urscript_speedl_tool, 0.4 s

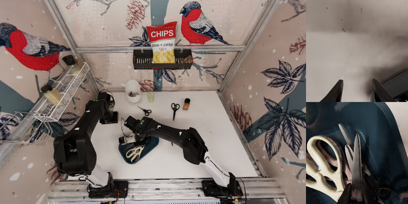R -111 751 287, -27 96 -3, -25 -5 97, 14. L -266 673 400, 0 98 22, 100 -2 8, 43. Camera 796, -1 77 64, 100 1 0

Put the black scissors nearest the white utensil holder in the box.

speedl(in_tool([-0.002, 0.017, -0.084, -0.05, 0.04, 0.14]), a=5) # right
rq_move(151) # right
speedl(in_tool([0.000, 0.000, 0.000, 0.00, 0.00, 0.00]), a=5) # left
rq_move(125) # left
